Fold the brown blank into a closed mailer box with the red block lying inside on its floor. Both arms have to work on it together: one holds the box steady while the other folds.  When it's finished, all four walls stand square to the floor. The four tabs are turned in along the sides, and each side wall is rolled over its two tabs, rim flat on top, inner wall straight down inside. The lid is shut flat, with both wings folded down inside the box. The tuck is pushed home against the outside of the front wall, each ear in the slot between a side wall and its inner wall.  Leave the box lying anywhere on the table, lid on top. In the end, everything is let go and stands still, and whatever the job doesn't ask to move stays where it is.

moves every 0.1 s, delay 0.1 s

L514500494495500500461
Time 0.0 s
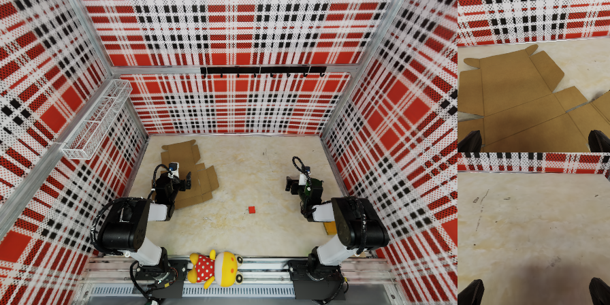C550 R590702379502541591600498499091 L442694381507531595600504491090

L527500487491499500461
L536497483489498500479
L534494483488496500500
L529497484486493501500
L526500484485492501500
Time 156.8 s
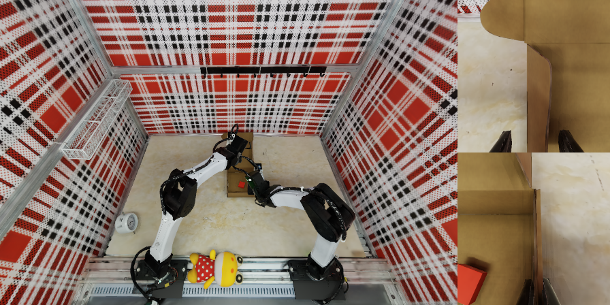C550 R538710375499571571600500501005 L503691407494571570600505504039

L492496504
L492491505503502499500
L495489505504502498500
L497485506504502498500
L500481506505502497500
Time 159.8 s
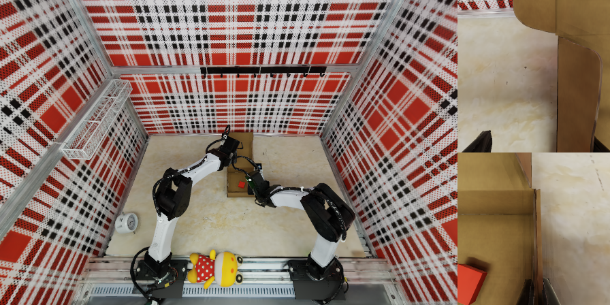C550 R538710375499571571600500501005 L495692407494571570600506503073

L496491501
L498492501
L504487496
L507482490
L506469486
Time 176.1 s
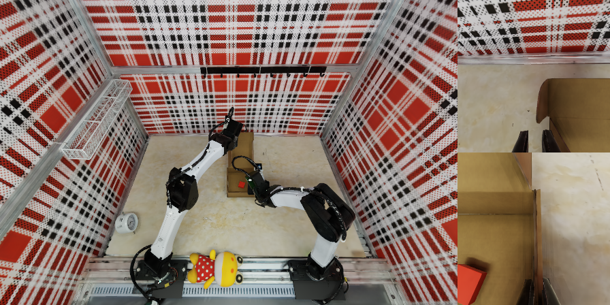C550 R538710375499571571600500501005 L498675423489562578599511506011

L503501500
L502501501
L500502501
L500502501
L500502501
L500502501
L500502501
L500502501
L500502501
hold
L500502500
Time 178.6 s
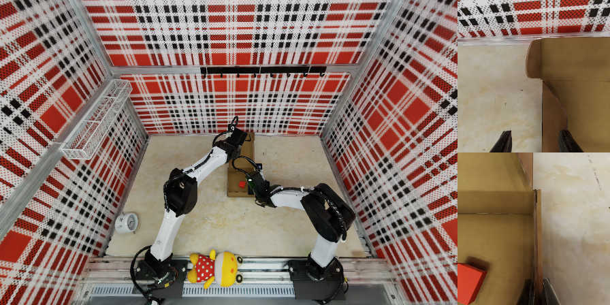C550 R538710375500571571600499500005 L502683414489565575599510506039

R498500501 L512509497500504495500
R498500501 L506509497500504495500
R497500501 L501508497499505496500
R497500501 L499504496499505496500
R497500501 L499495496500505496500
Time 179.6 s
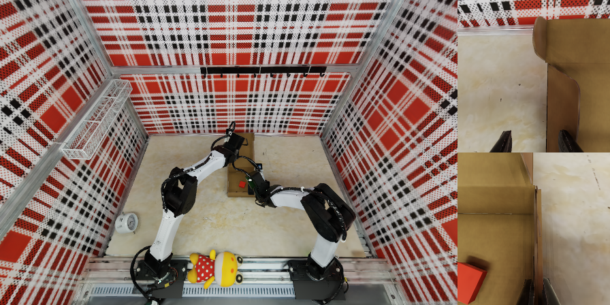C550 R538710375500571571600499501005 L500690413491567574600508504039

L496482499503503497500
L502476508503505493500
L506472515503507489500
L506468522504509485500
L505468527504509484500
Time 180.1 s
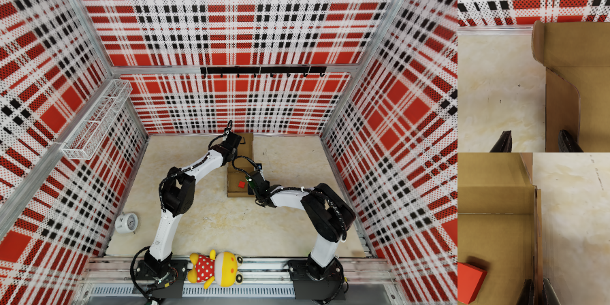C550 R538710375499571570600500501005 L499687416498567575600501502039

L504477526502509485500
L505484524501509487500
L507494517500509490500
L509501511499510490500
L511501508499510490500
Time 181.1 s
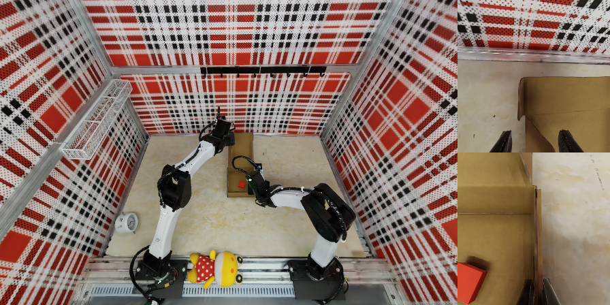C550 R538710375499571570600500501005 L502679427521563575597479491039

L511498502501502497500
L509499501500503498500
L508500499500503498500
L508500499500503498500
L508500499500503498500
L508500499500503498500
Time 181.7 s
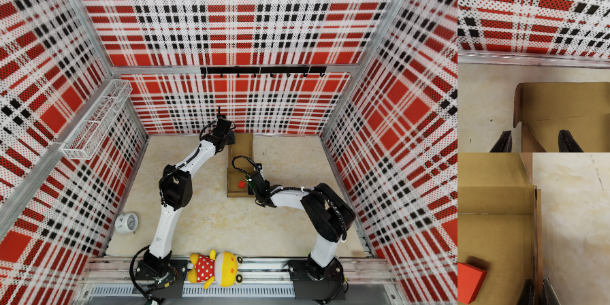C550 R538710375499571571600500501005 L502679428521563575597478491039

L507500499
L505499500
L503498500
L501498501
L501497501
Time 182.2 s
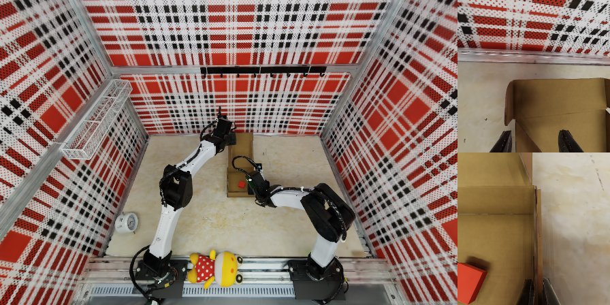C550 R538710375499571571600500501005 L504680427524563574597476489039

L500498501
L500498501
L500498501
hold
hold
hold
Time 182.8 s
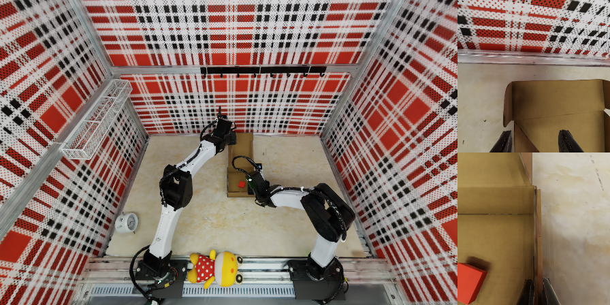C550 R538710375499571571600500501005 L504679427524562574596476489039

hold
L492498502497499500500
L484496504493498499500
L482498507497497498500
L478505507501496499500
L480517507503496500500
L487512508507496500500
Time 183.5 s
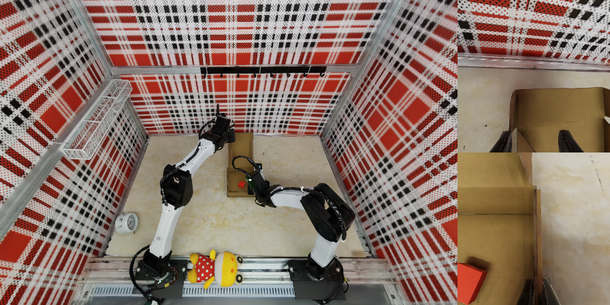C550 R538710375499571571600500501005 L501685429523564573596475491039

L495493510509497498500
L499485510509497498500
L498486506506498499500
L499490504504498500500
L499492502502498500500
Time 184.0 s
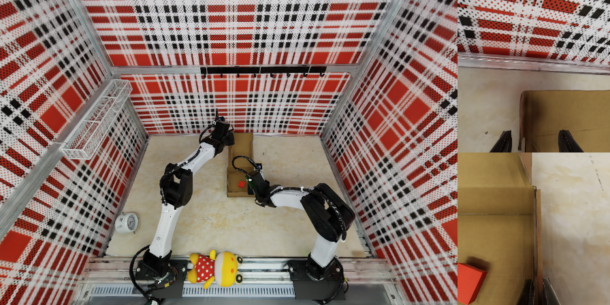C550 R538710375499571571600500501005 L502684432523558578596474491039

L501494501
L504494501
L505495501
L505499501
L502504500
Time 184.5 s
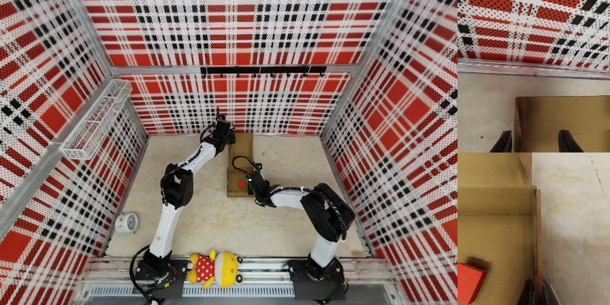C550 R538710375499571571600500501005 L504681433524556580596473490039

L498506499499498502500
L496507499498498503500
L495506499498498502500
L496506499498498502500
L496506499498499502500
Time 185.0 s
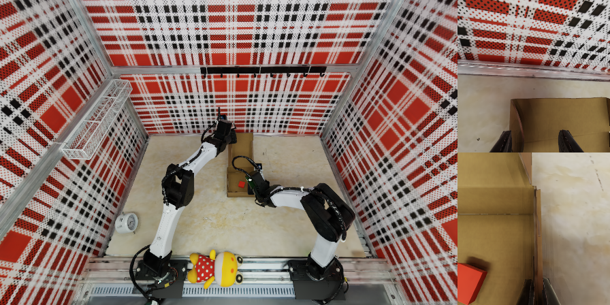C550 R538710375499571571600500501005 L505681433524555580596473491039

L497506499
L498505499
L498503499
hold
hold
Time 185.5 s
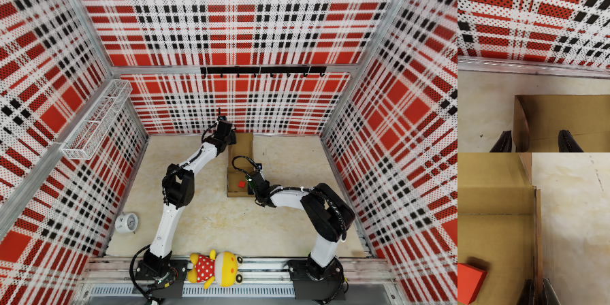C550 R538710375499571571600500501005 L504683432522557579596474492039

hold
hold
L500498500
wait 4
L496499502500499504500
L493500504500497508500
L491501505500496511500
L490506504500496513500
L491512501498497512500
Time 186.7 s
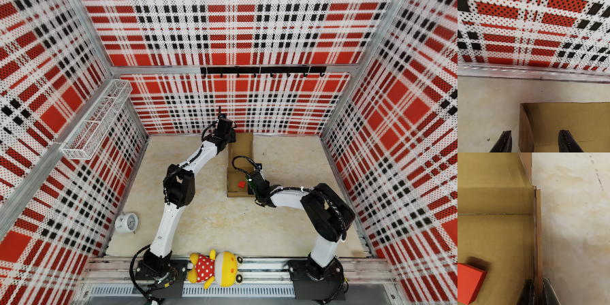C550 R538710375499571571600500501005 L502680434516557581598481495039

L492514499497497512500
L493512499498496513500
L493509499498496514500
L492508499498495515500
L494508498498497511500
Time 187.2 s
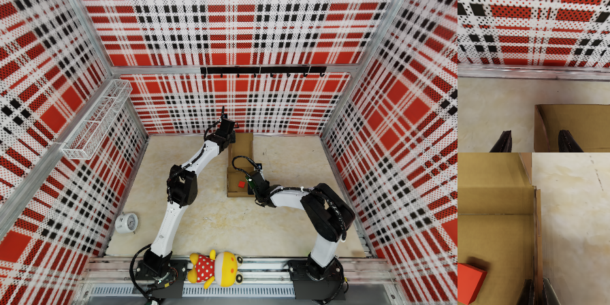C550 R538710375499571571600500501005 L500681435503558581600495499039

L494509497498498508500
L495510497498499505500
L496509497498499504500
L497510497498499503500
L498510497498499503500
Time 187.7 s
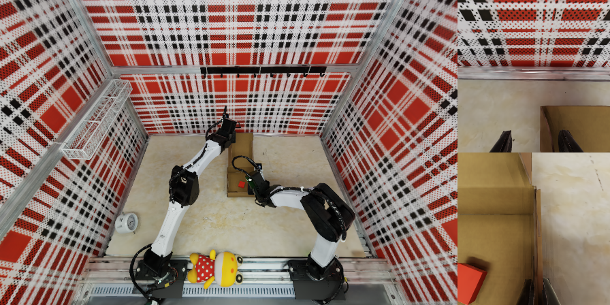C550 R538710375499571571600500501005 L498681435500558581600499500039

L499509497498500502500
L500506498
L501504499
hold
hold
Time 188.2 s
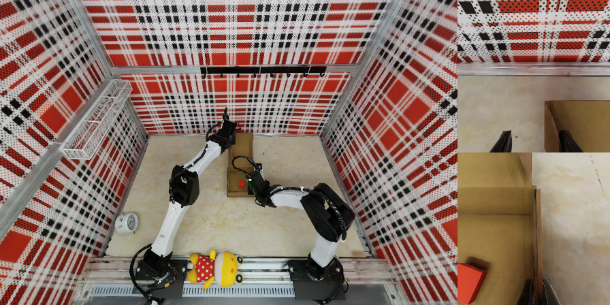C550 R538710375499571571600500501005 L498684434499560580600501501039

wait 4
L499499500
hold
L498499500
L498499500
L497498500
L497496501
L497495501
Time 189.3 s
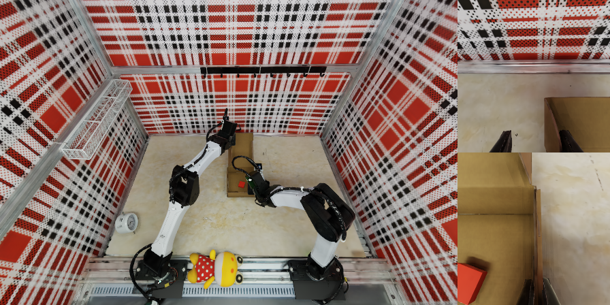C550 R538710375499571571600500501005 L498685434499561580600502500039

L497494501
L496494500
L496494499
L496494499
L495495498
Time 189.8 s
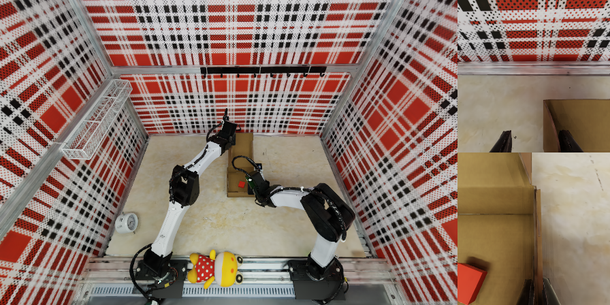C550 R538710375499571571600500501005 L498685435499559580600501500039

L494494497
L494495497
L493495497498500500500
L492495497
L492495497
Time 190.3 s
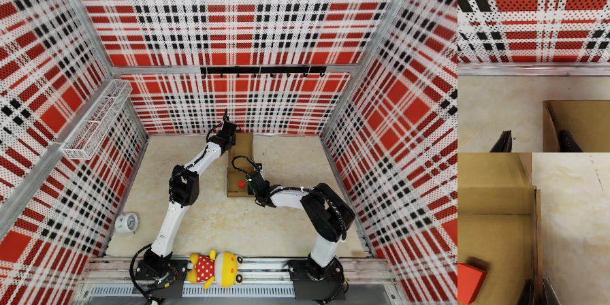C550 R538710375499571571600500501005 L498685435500559581600501500039

L492495497
L491495497
L491495497
L492495497
L492495497
L493495497
L495496498
L500494500
L504488502503500498500
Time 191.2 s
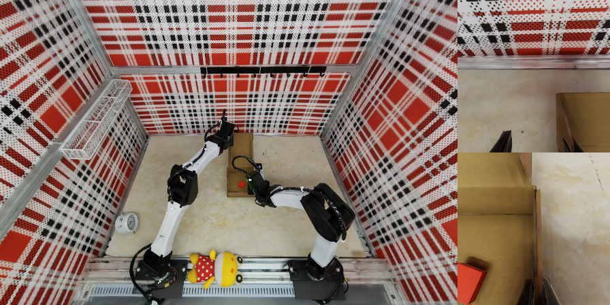C550 R538710375499571571600500501005 L495688433498564577600503501039

L505486503504500497500
L505486503504500497500
L504488503504500497500
L504490503504500498500
L504493503503500498500
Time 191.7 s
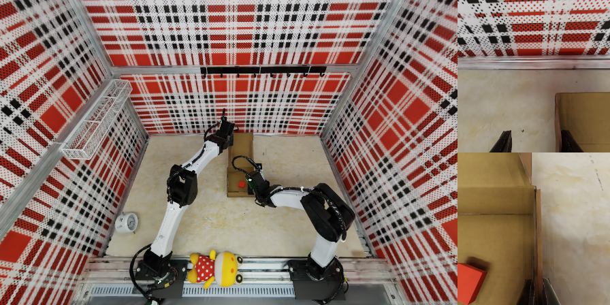C550 R538710375499571571600500501005 L495685433498562578600502501039

L503497502
L502500501
hold
hold
hold
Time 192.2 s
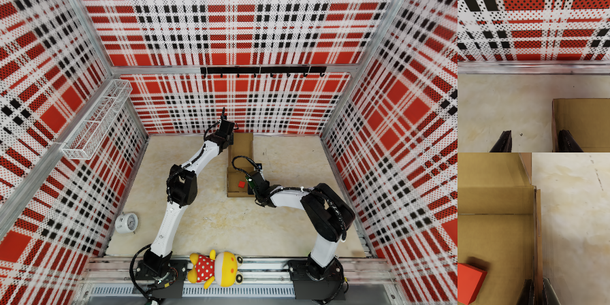C550 R538710375499571571600500501005 L496684434499561579600501501039

hold
L506501501500499501500
L511500501
L510503501
L511521498496499505500
L508540496492498508500
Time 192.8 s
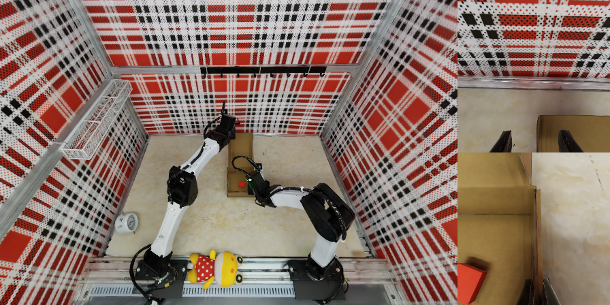C550 R538710375499571571600500501005 L499672435502553585600496500039

L507545497491498509500
L504543496491498508500
L503536496492498507500
L502532497493498506500
L501531498494498505500
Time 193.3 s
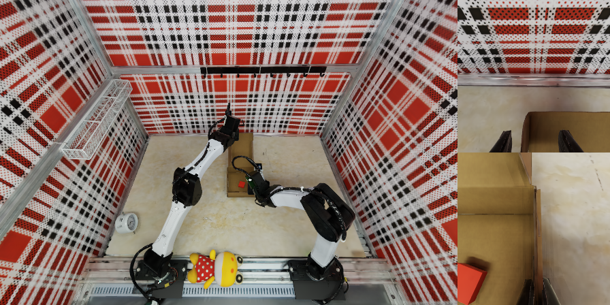C550 R538710375499571571600500501005 L503675435500555584600499501039

L501535497493498506500
L500537497492498506500
L500537497493498506500
L500537497493499506500
L500537496492499506500
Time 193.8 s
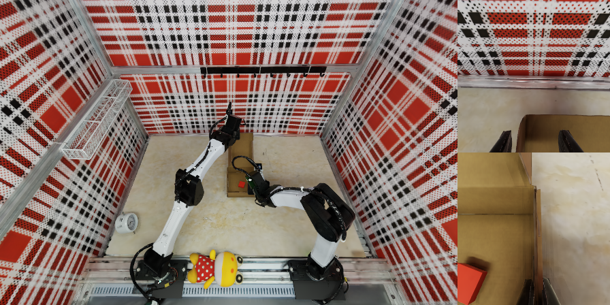C550 R538710375499571571600500501005 L504675435500555584600499501039

L500535497493499506500
L501535497493499506500
L500535497493499506500
L500535497493499505500
L499536497493499505500
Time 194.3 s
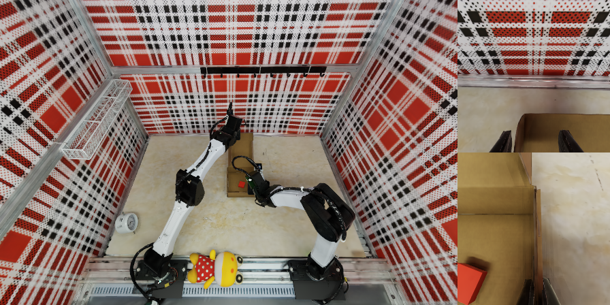C550 R538710375499571571600500501005 L504675435500555584600499501039

L499535497493499505500
L499534497493499505500
L499529497494499505500
L499517498496499503500
hold
